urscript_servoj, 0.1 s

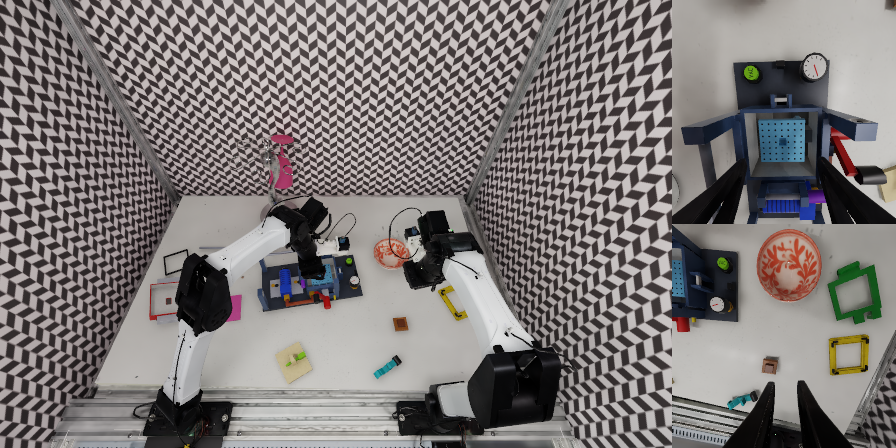R joints 6 80 72 -67 -3 -8, 288 -266 165, 25 7 -96, 25 -97 0, 25. L joints -36 127 115 -65 10 44, 376 -4 93, 6 -27 -96, -99 -16 -2, 73. Camera -107 -60 880, 63 0 -77, 0 -100 -1
servoj([0.1032, 1.3917, 1.2597, -1.1641, -0.0467, -0.1462]) # right
rq_move(185) # right
servoj([-0.6279, 2.2208, 2.0104, -1.1368, 0.1759, 0.7700]) # left
rq_move(50) # left

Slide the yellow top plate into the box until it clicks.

servoj([0.0976, 1.3989, 1.2649, -1.1656, -0.0455, -0.1523]) # right
rq_move(184) # right
servoj([-0.6263, 2.2173, 2.0166, -1.1403, 0.1755, 0.7669]) # left
rq_move(54) # left
